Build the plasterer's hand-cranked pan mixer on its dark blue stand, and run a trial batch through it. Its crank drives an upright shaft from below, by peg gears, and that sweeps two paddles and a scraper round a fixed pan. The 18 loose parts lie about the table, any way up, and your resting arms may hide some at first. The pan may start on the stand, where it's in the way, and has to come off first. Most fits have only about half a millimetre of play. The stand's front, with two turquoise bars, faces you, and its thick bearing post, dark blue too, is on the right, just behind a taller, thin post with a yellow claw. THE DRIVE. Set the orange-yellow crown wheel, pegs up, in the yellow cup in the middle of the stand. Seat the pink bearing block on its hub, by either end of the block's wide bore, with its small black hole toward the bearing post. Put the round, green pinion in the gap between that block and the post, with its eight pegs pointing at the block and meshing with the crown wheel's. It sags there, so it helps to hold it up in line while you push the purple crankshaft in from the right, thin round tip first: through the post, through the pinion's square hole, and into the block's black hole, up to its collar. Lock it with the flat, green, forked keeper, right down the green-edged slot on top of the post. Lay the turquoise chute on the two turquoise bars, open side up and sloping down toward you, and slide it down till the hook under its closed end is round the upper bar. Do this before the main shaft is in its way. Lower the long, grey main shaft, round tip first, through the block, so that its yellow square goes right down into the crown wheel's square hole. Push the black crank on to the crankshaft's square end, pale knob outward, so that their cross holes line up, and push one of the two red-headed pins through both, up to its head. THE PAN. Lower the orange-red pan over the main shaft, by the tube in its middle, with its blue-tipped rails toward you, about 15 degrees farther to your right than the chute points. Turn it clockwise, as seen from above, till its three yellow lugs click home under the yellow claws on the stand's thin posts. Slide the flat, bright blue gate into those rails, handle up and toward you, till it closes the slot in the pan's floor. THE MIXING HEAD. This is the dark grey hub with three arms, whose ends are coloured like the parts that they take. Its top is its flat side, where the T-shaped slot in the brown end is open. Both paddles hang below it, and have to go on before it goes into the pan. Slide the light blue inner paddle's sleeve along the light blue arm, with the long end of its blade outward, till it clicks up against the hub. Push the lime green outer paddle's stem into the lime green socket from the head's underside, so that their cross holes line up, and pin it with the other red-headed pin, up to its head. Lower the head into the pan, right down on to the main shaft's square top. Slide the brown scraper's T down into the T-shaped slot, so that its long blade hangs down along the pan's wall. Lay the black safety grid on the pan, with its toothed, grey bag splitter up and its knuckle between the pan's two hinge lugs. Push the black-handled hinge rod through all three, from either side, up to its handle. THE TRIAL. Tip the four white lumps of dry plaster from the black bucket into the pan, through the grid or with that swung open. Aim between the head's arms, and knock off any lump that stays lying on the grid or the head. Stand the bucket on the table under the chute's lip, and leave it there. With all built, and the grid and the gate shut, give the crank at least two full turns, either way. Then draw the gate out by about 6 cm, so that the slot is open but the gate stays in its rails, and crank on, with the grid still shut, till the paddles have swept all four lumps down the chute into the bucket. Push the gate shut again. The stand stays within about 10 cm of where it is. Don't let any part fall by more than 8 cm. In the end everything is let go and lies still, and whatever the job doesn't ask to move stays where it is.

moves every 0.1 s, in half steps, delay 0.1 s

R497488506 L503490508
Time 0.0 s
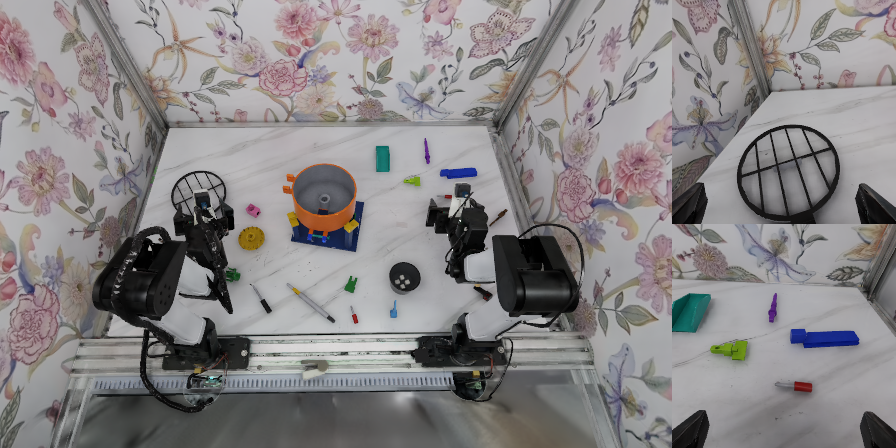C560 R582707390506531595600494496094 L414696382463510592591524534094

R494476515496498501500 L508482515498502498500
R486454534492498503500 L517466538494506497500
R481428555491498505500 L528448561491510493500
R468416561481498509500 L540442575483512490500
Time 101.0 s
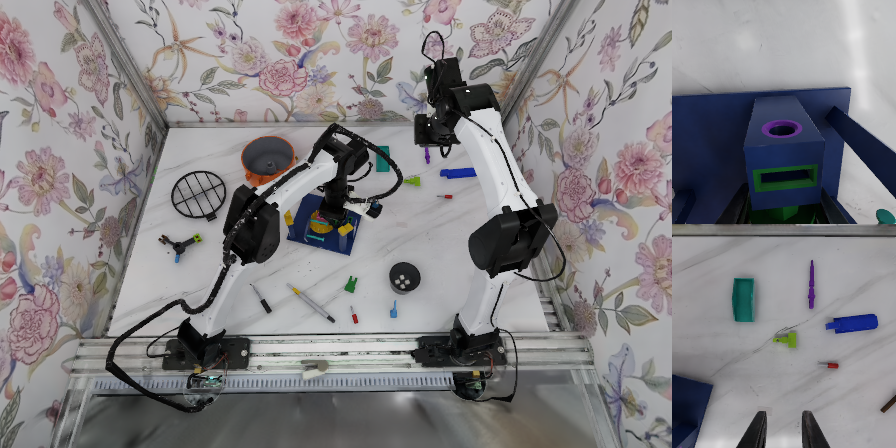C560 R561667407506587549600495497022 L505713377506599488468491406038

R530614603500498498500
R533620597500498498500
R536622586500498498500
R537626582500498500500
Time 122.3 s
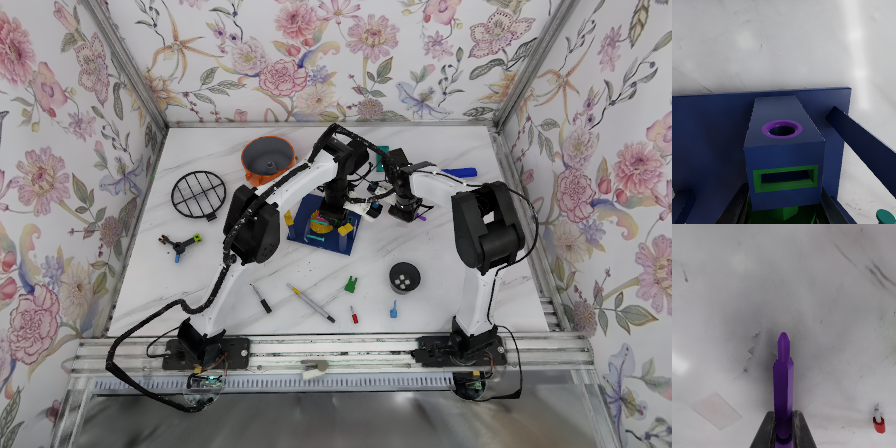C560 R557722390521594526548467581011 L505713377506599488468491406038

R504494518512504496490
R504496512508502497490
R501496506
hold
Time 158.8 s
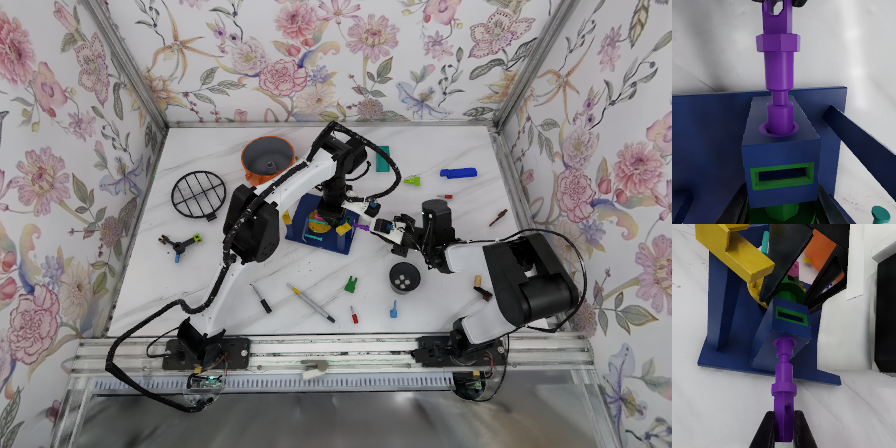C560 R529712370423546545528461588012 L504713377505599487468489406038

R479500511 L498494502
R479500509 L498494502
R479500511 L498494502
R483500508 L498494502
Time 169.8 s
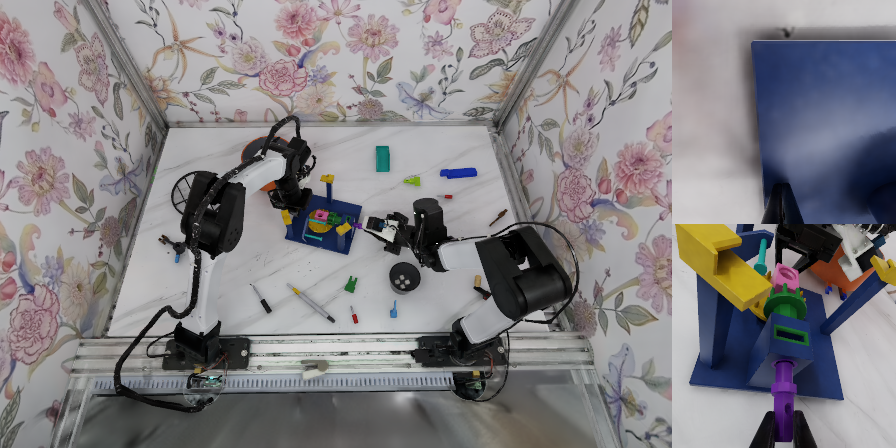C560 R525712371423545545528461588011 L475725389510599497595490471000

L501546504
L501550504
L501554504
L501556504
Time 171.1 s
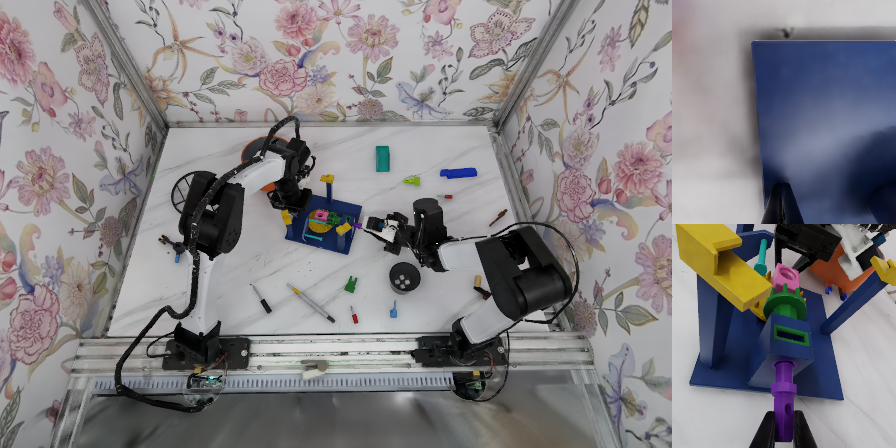C560 R524712371423545545528460587011 L475725389510599499595490471000

R481500509 L501574504
R481500509 L501574504
R479500511 L501574504
R479500511 L501574504
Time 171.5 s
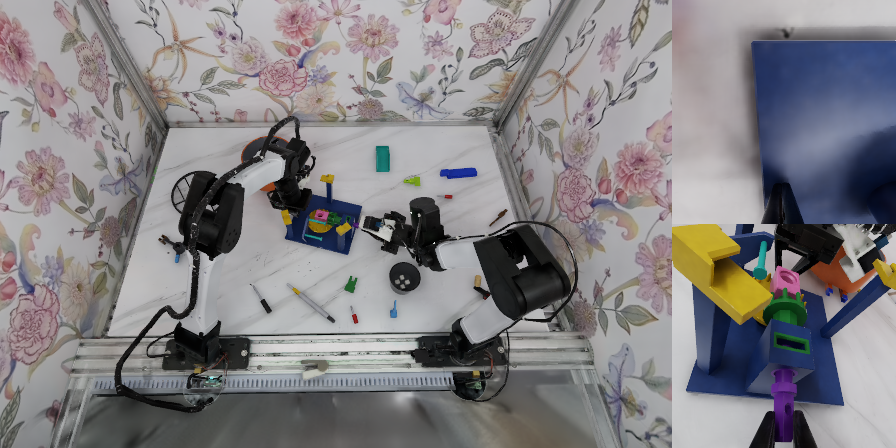C560 R523712372424546545528460587011 L475725389511599499595490471000

R481500511 L501574504
R479500511 L501574504
R479500511 L501574504
R481500511 L501574504
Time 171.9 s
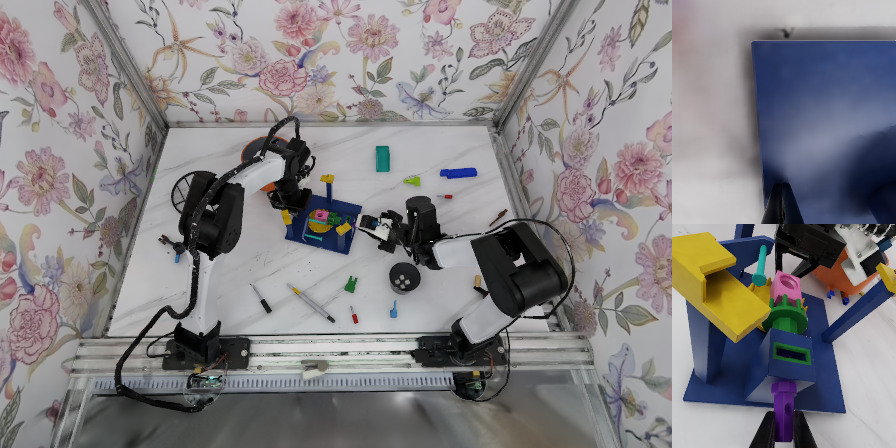C560 R521712372423546545527460588011 L475725390511599499595490471000

R500500500500500500490 L501574504
L501574504
L501574504
L501574504
R500500500488500504490 L501574504
R502502502479502507490 L501574504
R502502500469500510490 L501574504
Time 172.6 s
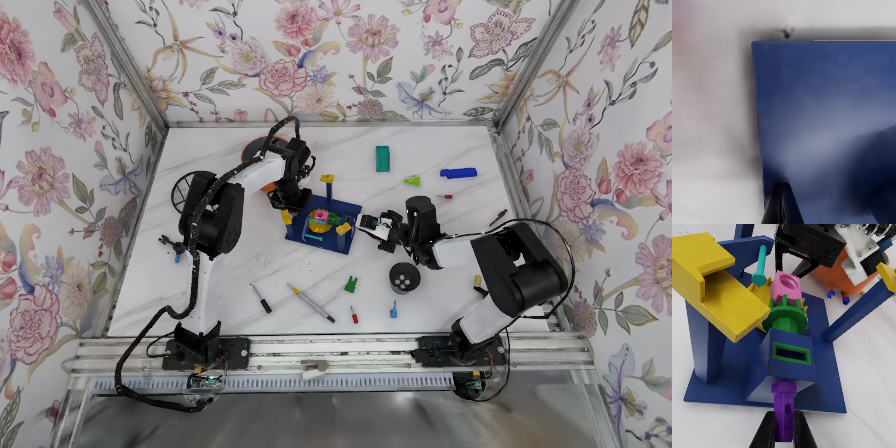C560 R521712372423547544527462588011 L475725390510599499595490471000

R498502498461500513490 L501574504
R498502498457500514490 L501574504
R498502498458500516490 L501574504
R497502496456500516490 L501574504
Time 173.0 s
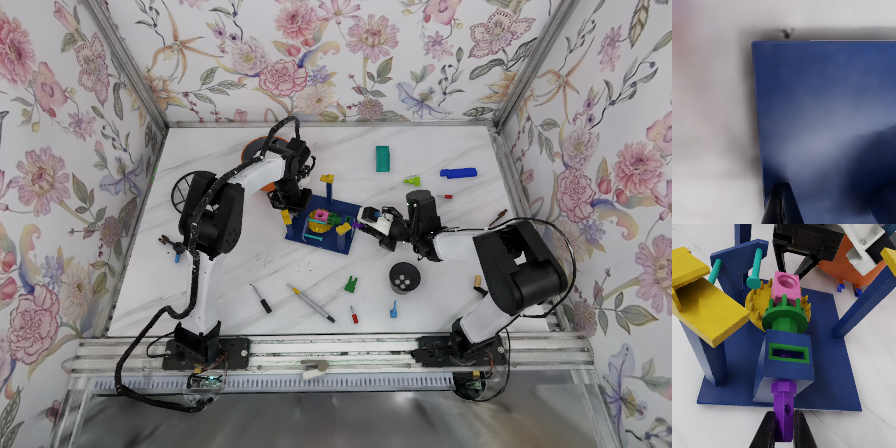C560 R521712372421550537529477593012 L475725390510599499595490471000

R497502496456500516490 L501574504
R497502496458500516490 L501574504
R497502496460502515490 L501574504
R497502496469502512490 L501574504
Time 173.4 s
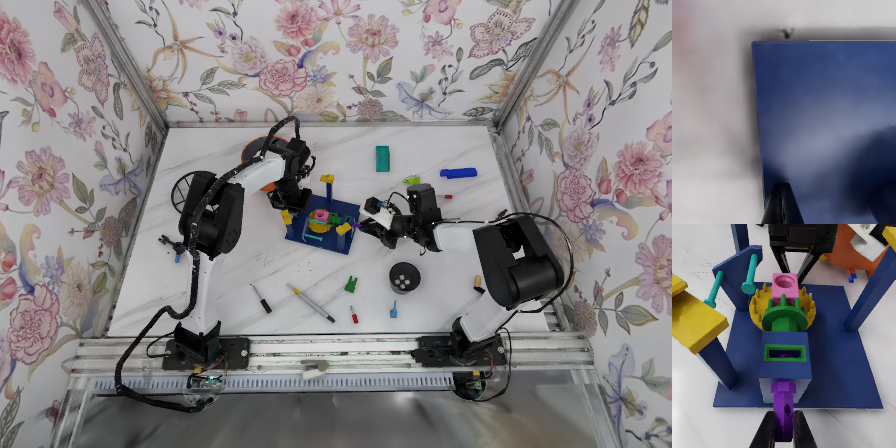C560 R521712372419551528530496595011 L475725390510599499595490471000

R497502496479500509490 L501574504
R498502498485500506490 L501574504
R498502498487500506490 L501574504
R498502498487500506490 L501574504
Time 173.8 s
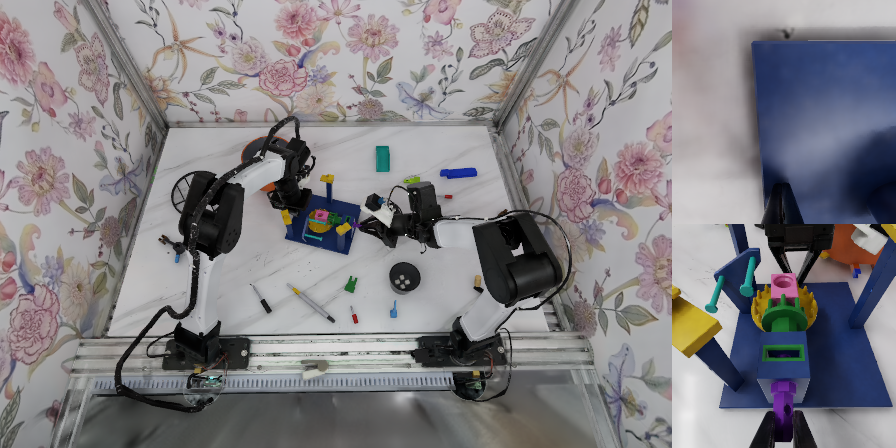C560 R521712372418551525530502595011 L475725390510599499595490471000

R498502498489500506490 L501574504
R498502498491500505490 L501574504
R498502498494500503490 L501574504
L501574504
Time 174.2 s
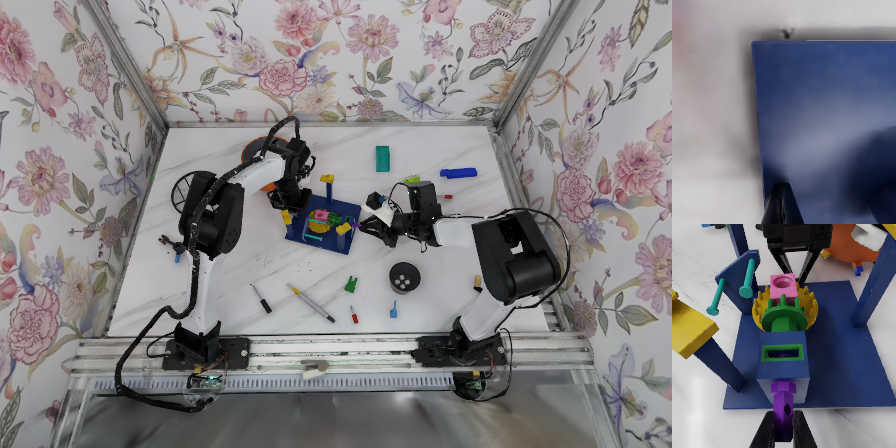C560 R521712372417550523530506595011 L475725390510599499595490471000

R498502498498500500514 L501574504
R500502498498502500509 L501574504
R500502498500500500506 L501574504
R503508496 L501574504
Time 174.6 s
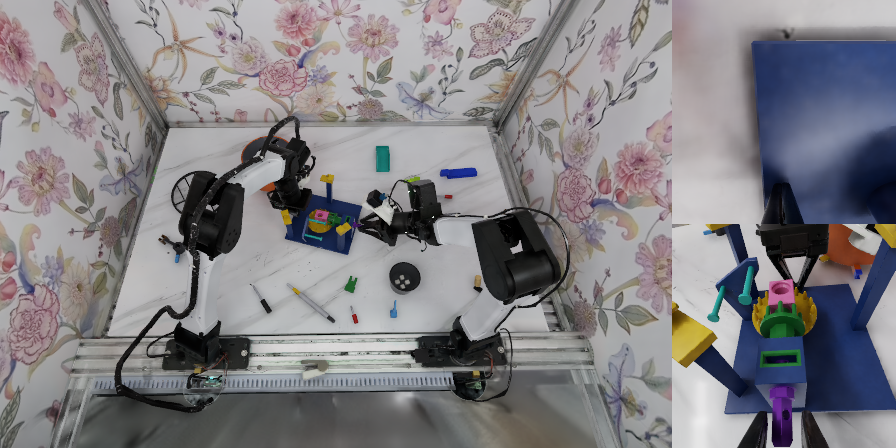C560 R520711372416549523531508595021 L475725390510599499595490471000

R503510496 L501574504
R503510496 L501574504
R503510496 L501574504
R519502489 L501574504
R532492484 L501574504
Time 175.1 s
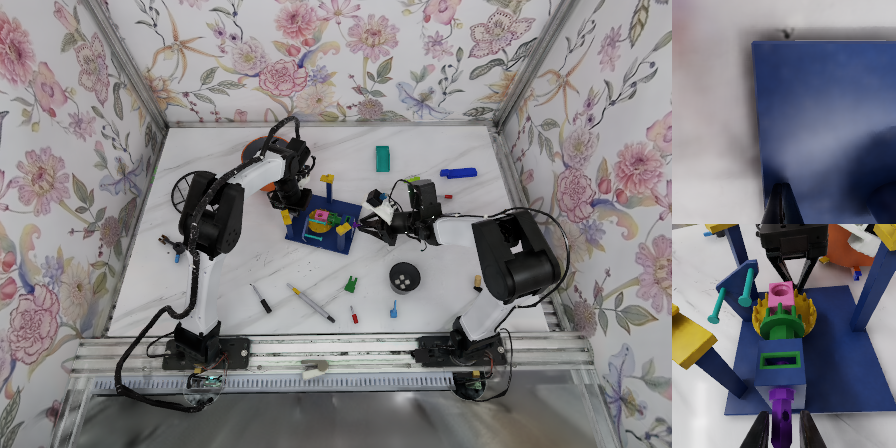C560 R520711372416549523530508595019 L475725390510599499595490471000

R534490481 L501574504
R530486482 L501574504
R522490481 L501574504
R519494479494496499500 L501574504
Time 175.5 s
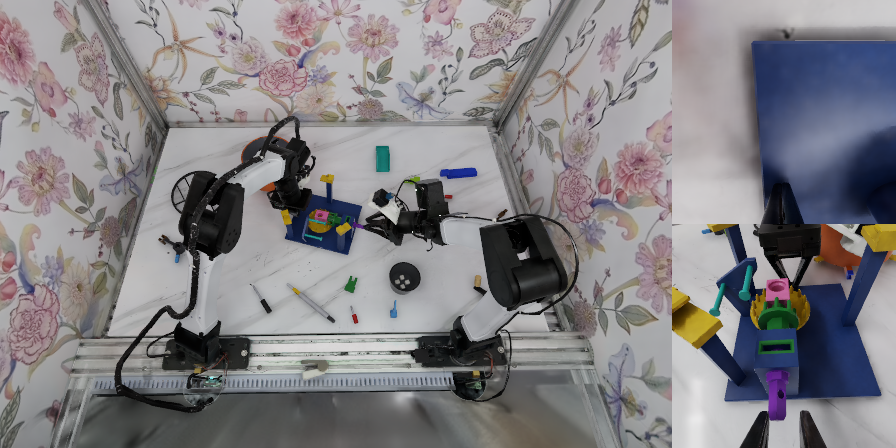C560 R524709372416549524531506595019 L475725390510599499595490471000

R520492481 L501574504
R516490484 L501574504
R510490487 L501574504
R505490491 L501574504
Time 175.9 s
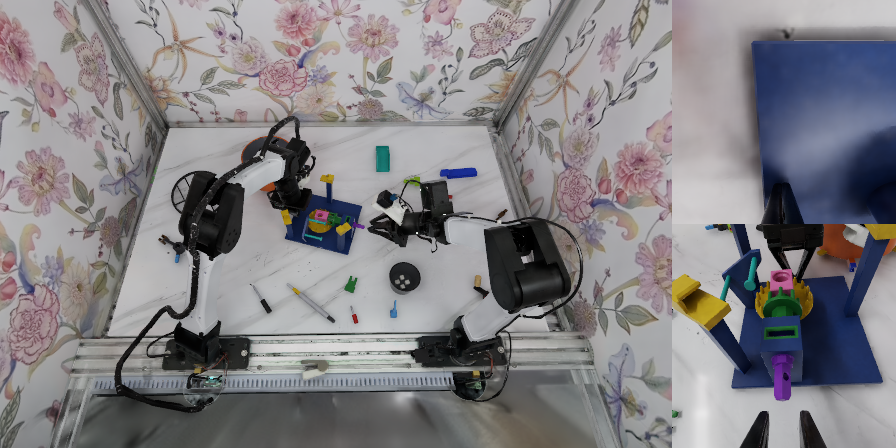C560 R527709370417551523531508595019 L475725390510599499595490471000

R503490494 L501574504
R503490494 L501574504
R503488496 L501574504
R504490497 L501574504
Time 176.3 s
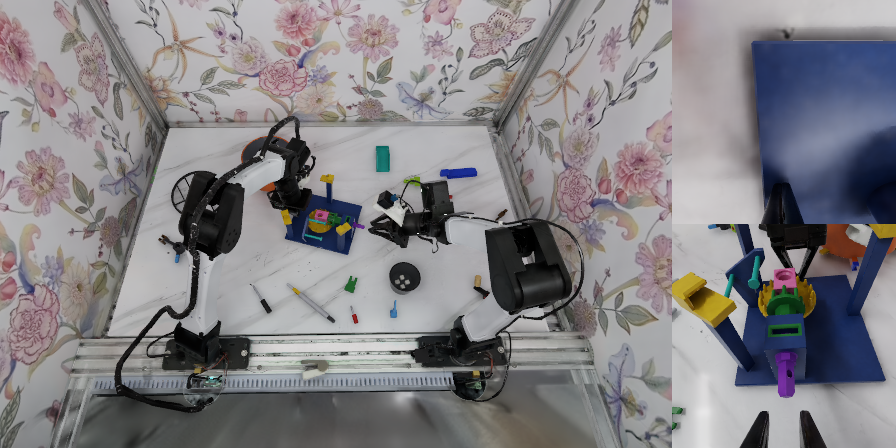C560 R527709370417551522530508595019 L475725390510599499595490471000

R502494498 L501574504
L501574504
L501574504
L501574504
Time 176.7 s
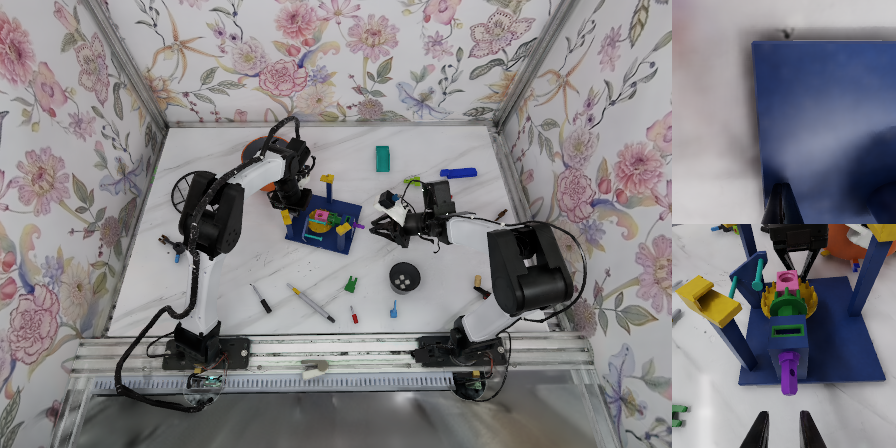C560 R528708369416550522530509595019 L475725390510599499595490471000

L501574504
L501574504
L501574504
L501530504
L501486506
L501474506
L503464506
L500476500
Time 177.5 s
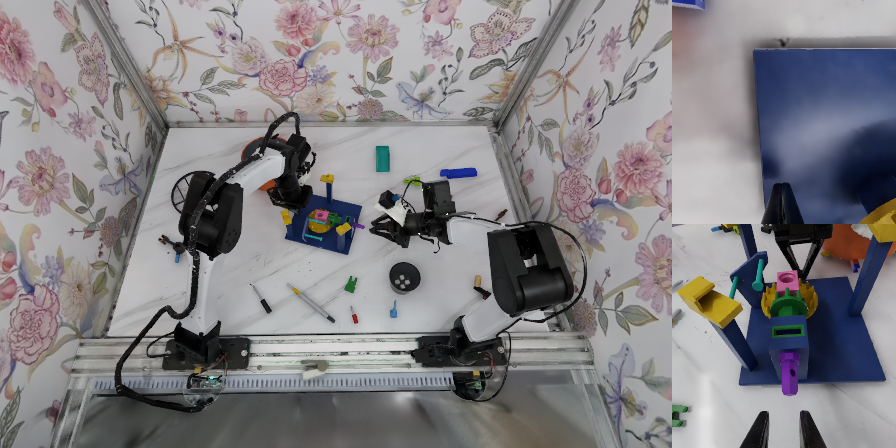C560 R527708369416550522530509595019 L475722391511599499595490471000

L497482496494500503500
L500488500
L501494504
L501500506
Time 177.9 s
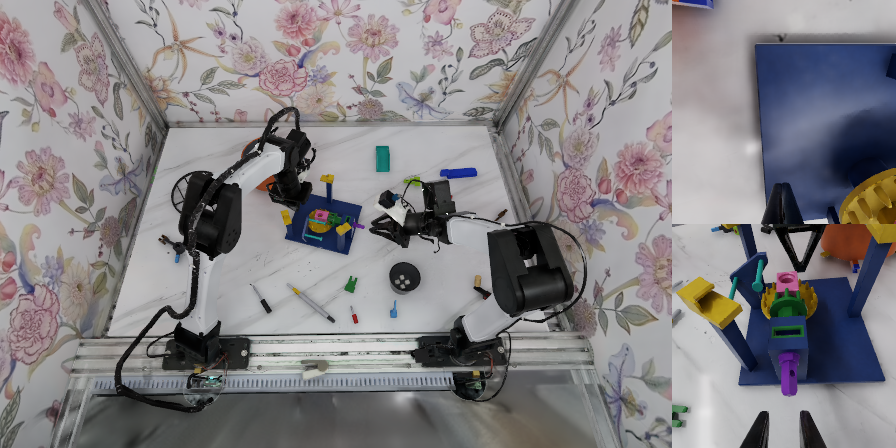C560 R527708369416550522530509595019 L475719390510599497595490471000

L503500506
L503500508
L503500508
L503502508
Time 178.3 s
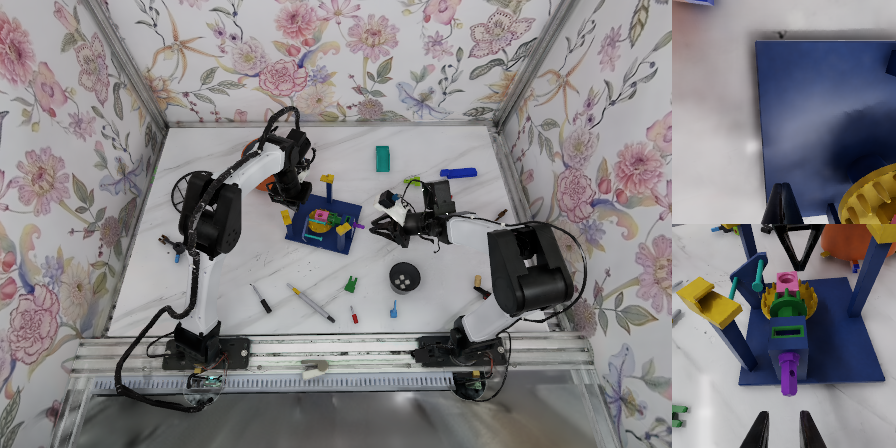C560 R527708369416550522530509595019 L475718390510599497595490471000

L501506504
L500508502
L500510500
L500510500
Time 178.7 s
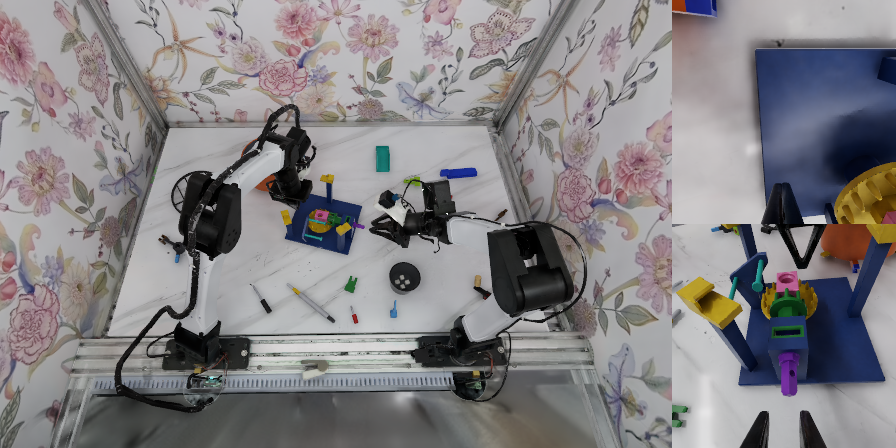C560 R527708369416550522530509595019 L475717391510599498595490471000

L500510500
L500510498
L498508498
L500504500
hold
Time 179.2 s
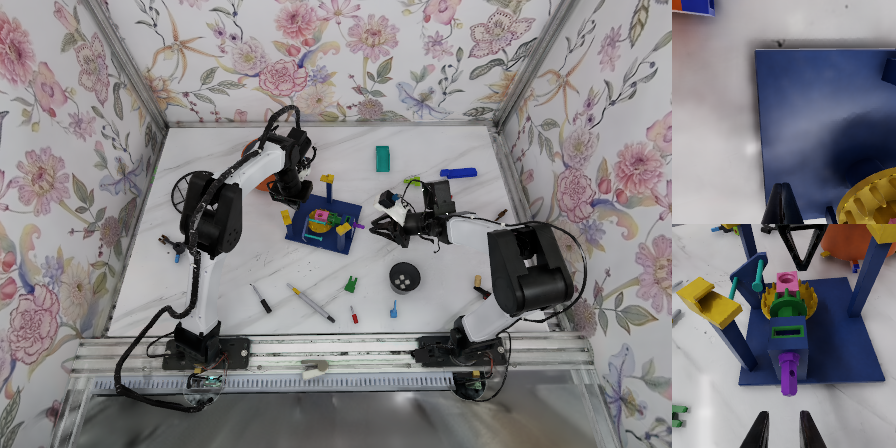C560 R527708369416550522530509595019 L475718391510599497595490471000

hold
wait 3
R514492502497504496500 L506480499500500500534
R527486503493508495500 L514460500500502500534
R548476510478524485500 L537430491502502500522
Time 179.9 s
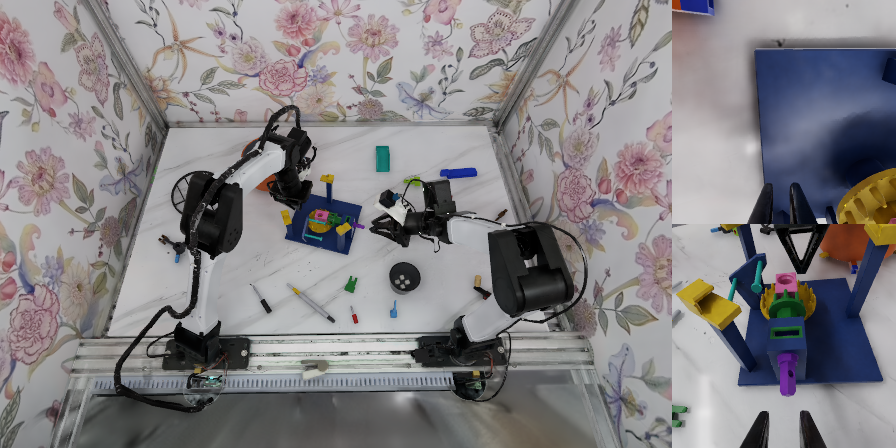C560 R528707370416550523530508595019 L476718391510599497595490471022

R562476510462536475500 L558410478500504498500
R573478506447552465500 L582408449498504498500
R582486495436564460500 L595412427496504501500
R590494478430574457500 L600430404492504501500
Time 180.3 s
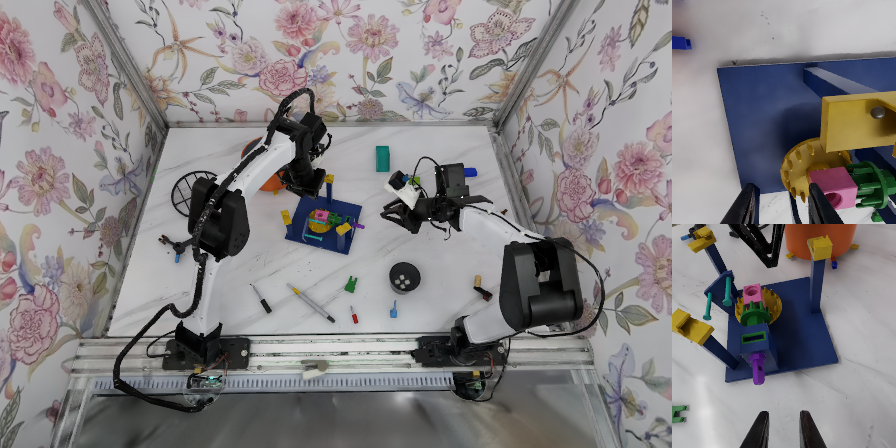C560 R536697375425559531546512588019 L487703390512599502593489465033

R597496467427582455500 L599436396492502501500
R603490456431588455500 L592450389492500501500
R608482447437590454500 L588458386494498503500
R607476437446590455500 L583478378495496505500
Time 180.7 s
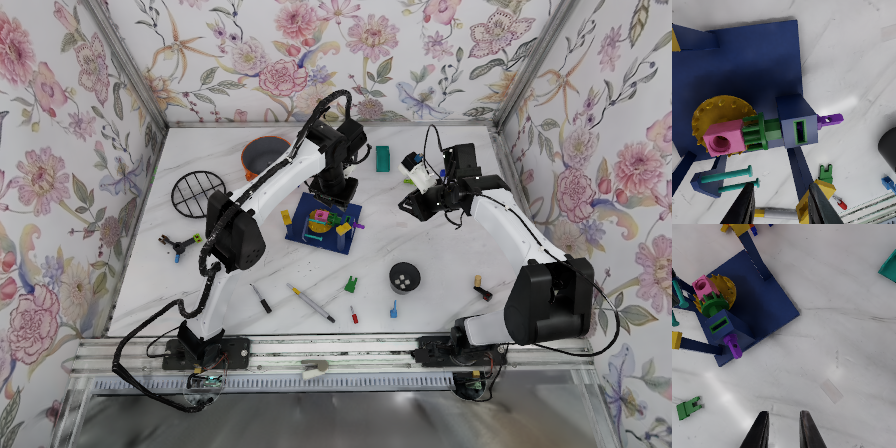C560 R547689374450579537577520561019 L506693373513599500590488458033

R608472433454588456500 L578486373499494504500
R596476433462578459500 L556522376501490508500
R586478434469568462500 L535550380503486510500
R569488444475554467500 L503572413509482509500
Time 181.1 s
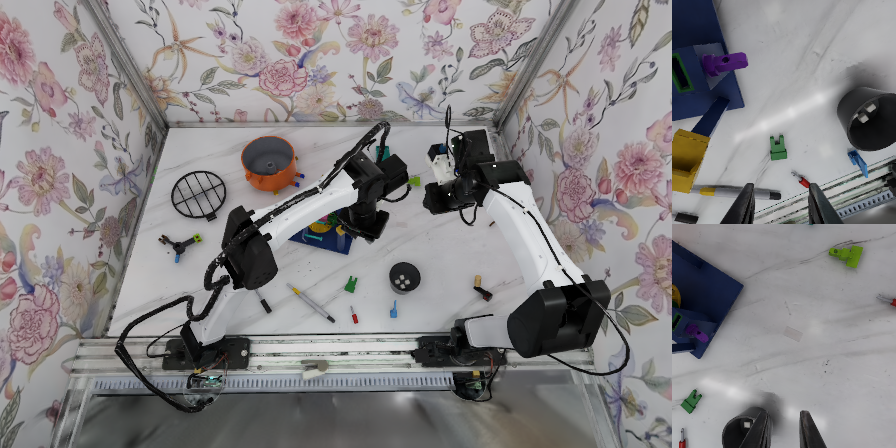C560 R560680369479590537596512524019 L519696350506600495589492455033

R558492452480542472500 L491576447514480502500
R542500466485528480500 L484566484518482496500
R529506476488518485500 L483556506517482492500
R520508483490510489500 L490534519517488488500
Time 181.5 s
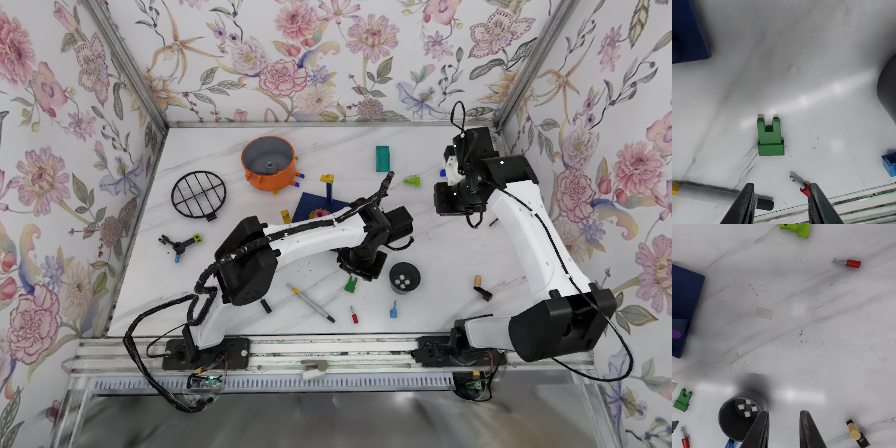C560 R566677364494594534600505505019 L515713337496600496591502459033

R515508488492508489500 L497518523514492486500
R513506490495506491500 L503496522512494486500
R513506492495504491500 L503484520510494487500
R509506493495502493500 L500476516509494489500
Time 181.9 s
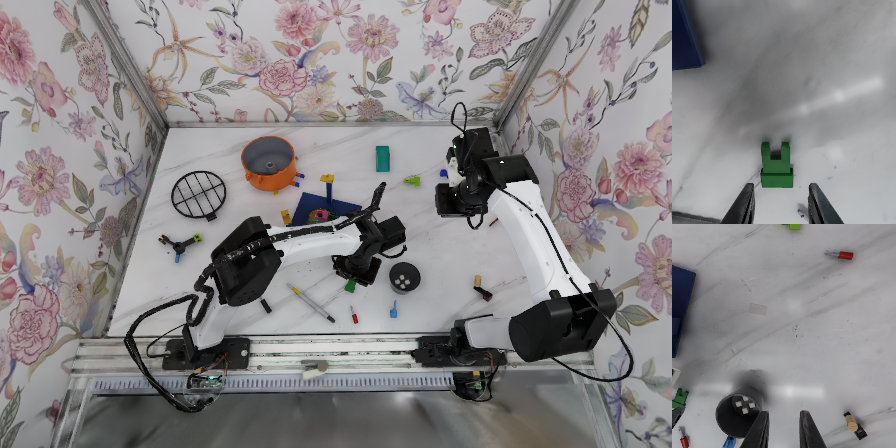C560 R567677363496595532600503502019 L514721338498600499592502461033

R505504495497502494500 L498476512507494491500
R502504498 L495476511507494493500
L493478509505494495500
L493480509505496495500
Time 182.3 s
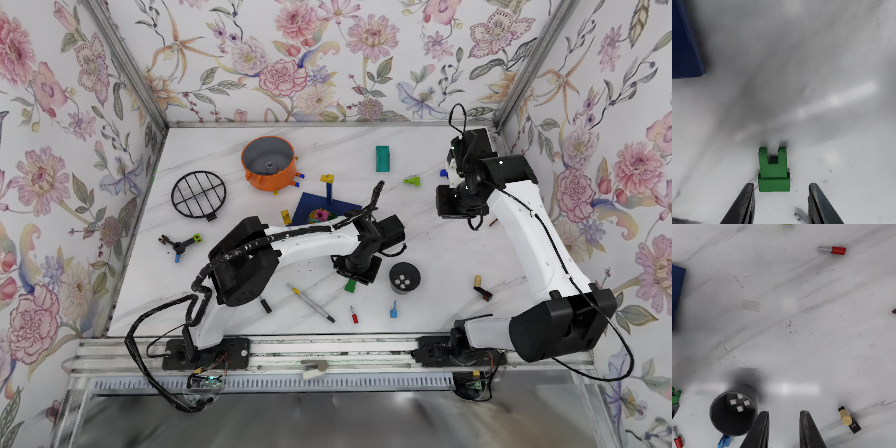C560 R568677362500595531600500501019 L515720339500600501592500462033

L495488505
L496498501
hold
hold
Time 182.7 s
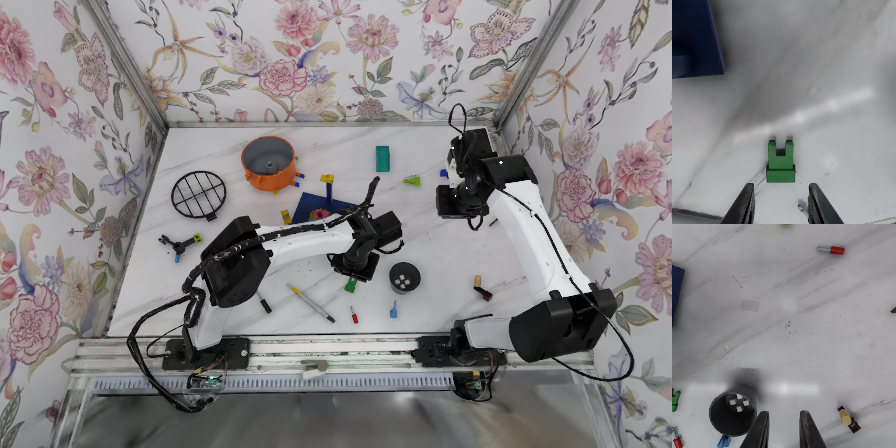C560 R568677362500595531600500501019 L514717340502600503593499463033

hold
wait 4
L500518500498500502512
L500534502499500504512
L498548502497500504507
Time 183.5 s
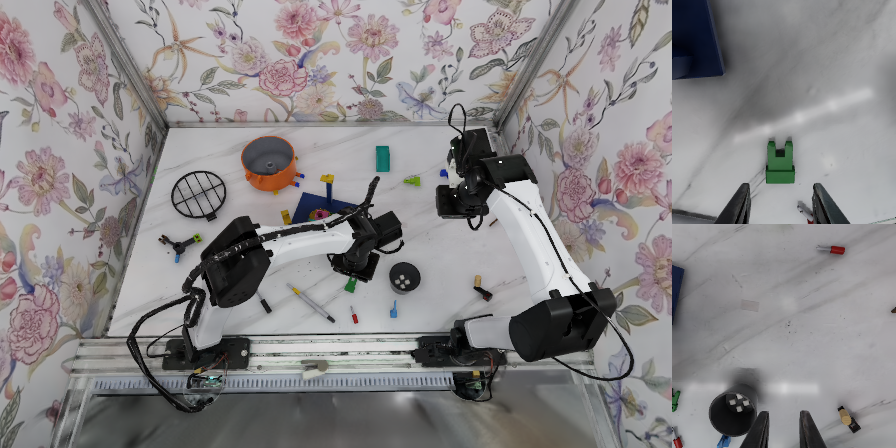C560 R568677362500595531600500501019 L514717340502600503593499463042

L498560502
L498564502
L501560504
L503544506
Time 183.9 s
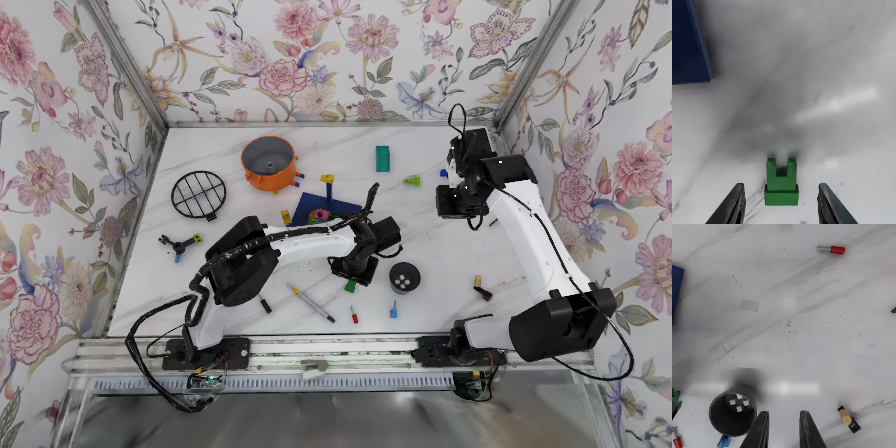C560 R568677362500595531600500501019 L514723340501600502593500463045

L503530504
L501522504
L496518503
L496518501
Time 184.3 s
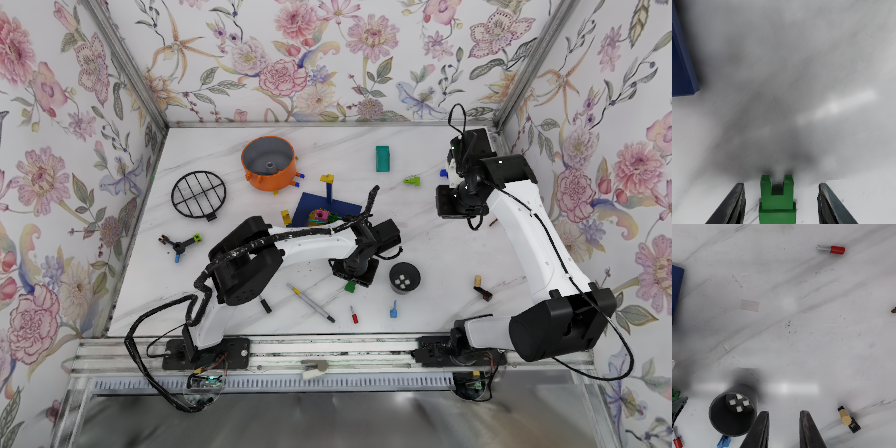C560 R568677362500595531600500501019 L515726340502600503593499463045

L494518501
L494518499
L496512499
L500504498
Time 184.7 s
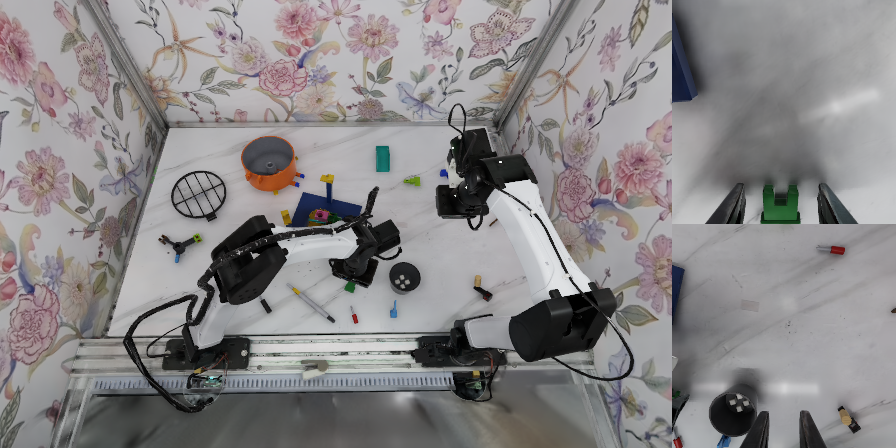C560 R568677362500595531600500501019 L514728340500600502593500464045

hold
hold
L500502498500500500460
L500502498500500500460
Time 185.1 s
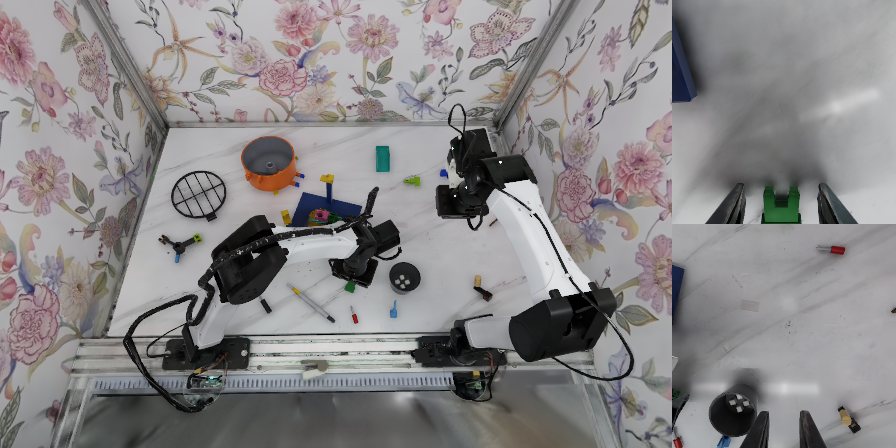C560 R568678362500595531600500501019 L514728340500600502593500464035

L500502498500500500475
L498502498500500500481
L498502498500500500481
L498502498500500500481
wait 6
L498482498
L498464498
L504434501498496498490
L513404506496494497490
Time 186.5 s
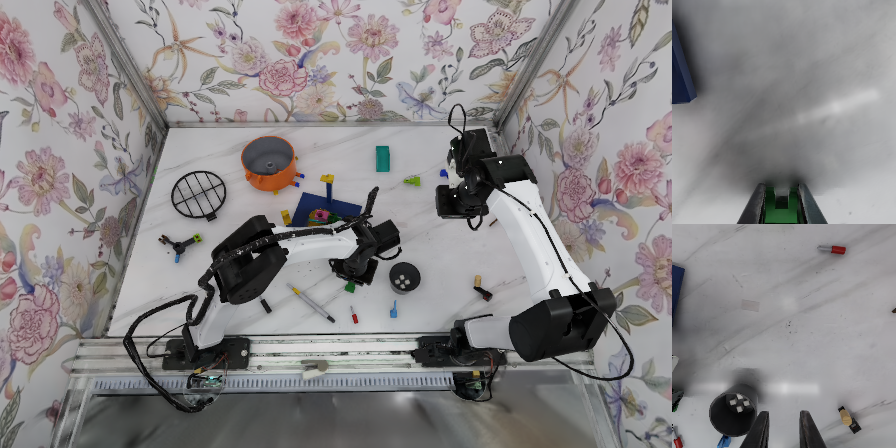C560 R568678362500595531600500501019 L514727340500600502593501464020

L529370518486474486490
L531354522473456477490
L521372523458438473490
L513398519446428473490
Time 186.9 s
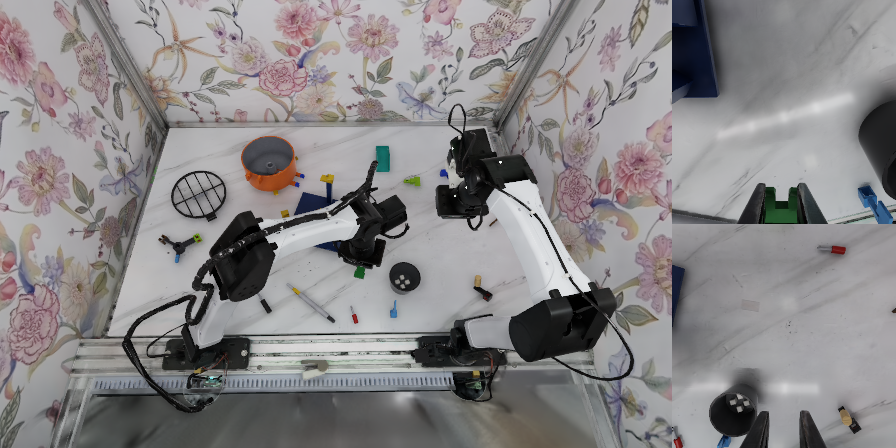C560 R568678362500595531600500501019 L519713344507600499596493472020

L510428513436424474490
L516440512432424473490
L523438519431426469490
L526430527431426465490
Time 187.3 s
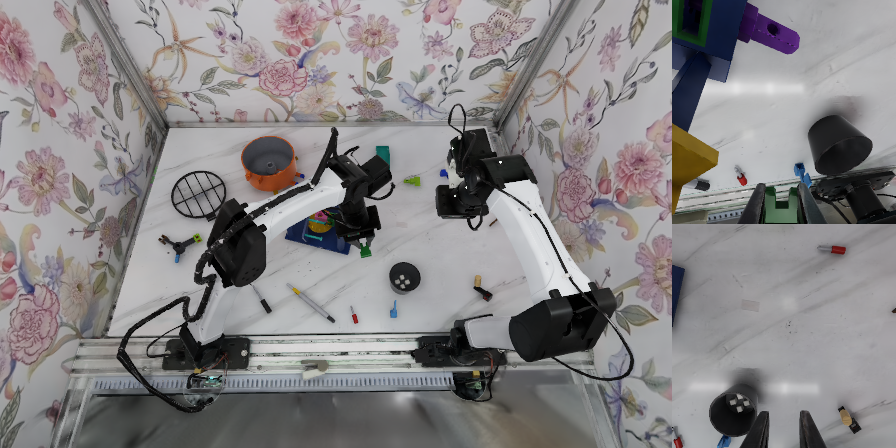C560 R568678362500595531600500501019 L520700353527594480596477518020

R494482499501502504500 L525426537430428461490
R485464496501504508500 L524424543426430459490
R454444504501516524500 L521426550428436459490
R427428512503526538500 L519426554428440459490
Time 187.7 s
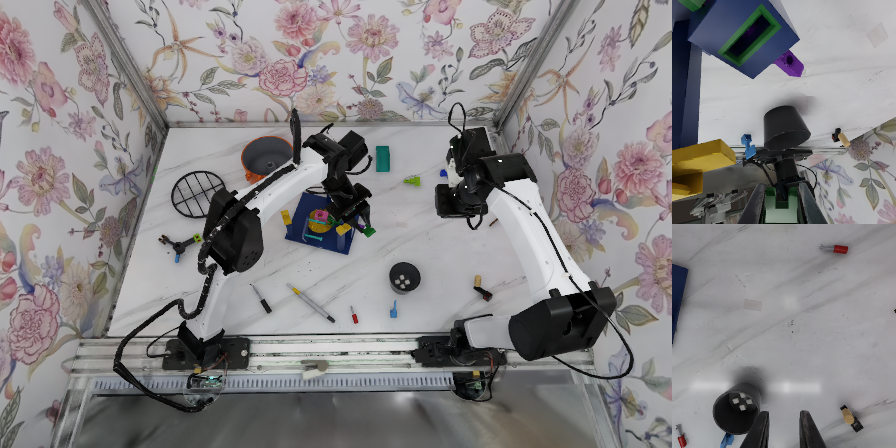C560 R566676362498595531600502500019 L521694362550580468576476560020

R391436516497538555500 L514434547436450460490
R369450517489544566500 L514438543444460461490
R363470516481546569500 L516450528457472467490
R365480518479544567500 L514468516464482472490
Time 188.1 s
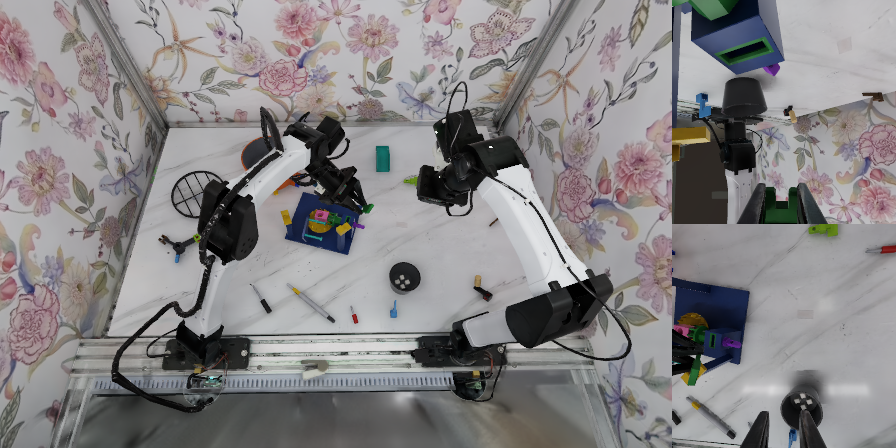C560 R550668365480593532596525486019 L520689371570563465553487583020

R386490521483538555500 L515478504473490479490
R400494523488532546500 L514480496482496484490
R428498524494524533500 L511476494488498485490
R450508521497516523500 L509476495490500487490
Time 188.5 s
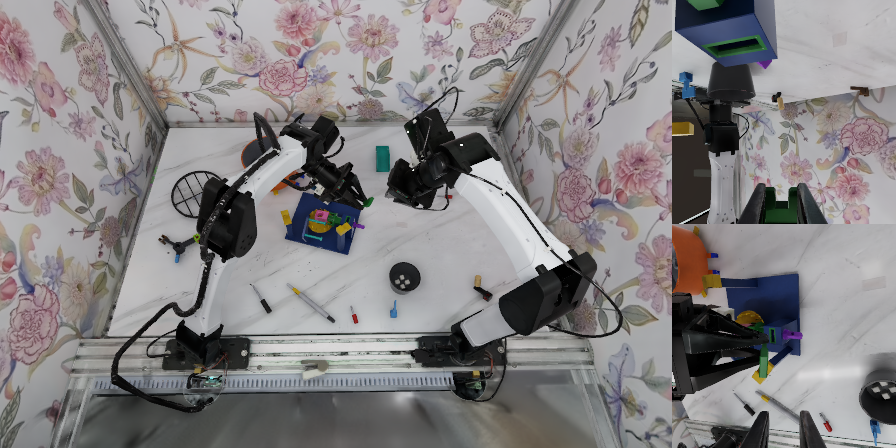C560 R532669367463589527584544468019 L521689373575555464547492588020

R474506518500510514500 L507476493492500489490
R486500514501506508500 L507474495492500489490
R491492511503504506500 L507476495495500491490
R493492507 L506480497497500492490
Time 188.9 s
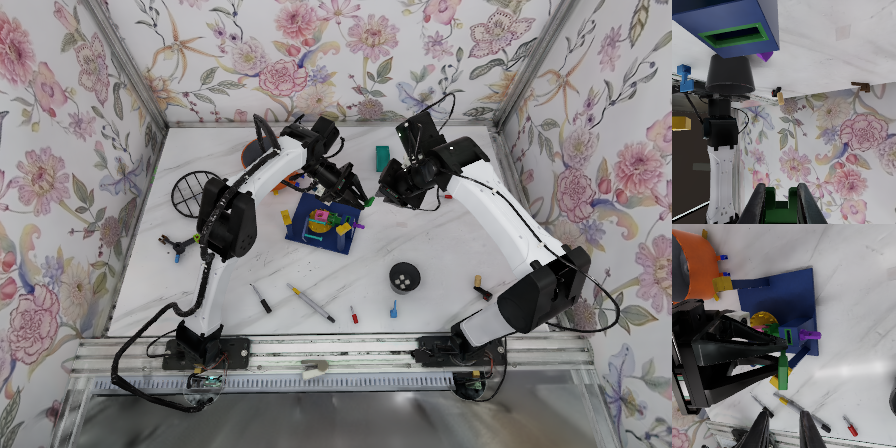C560 R528671369460587527579548463019 L521688373577552463547494588020

R495492507 L502486500
R495492507 L502488500
R497494504 L500492502
R497494504 L500492502
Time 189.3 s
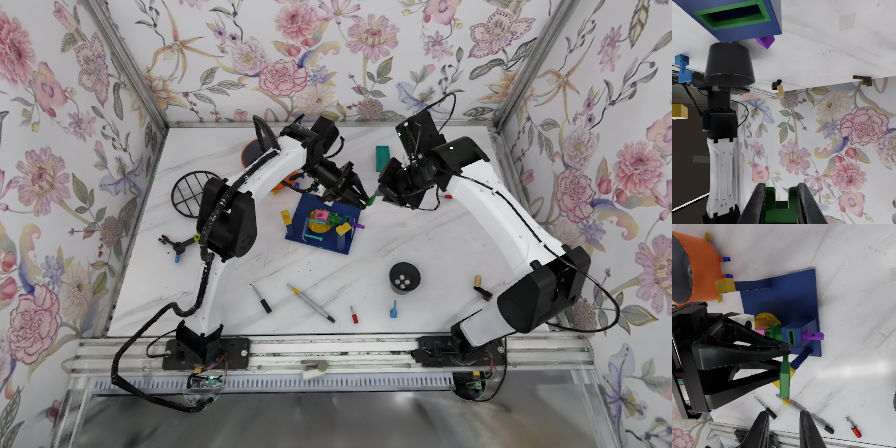C560 R528671369459587528578549462019 L522687372578550462547495588020

R498496502 L500494502
R498496502 L500494502
R498496502 L500494502
R500496502 L500494502
R500496502 L500494500
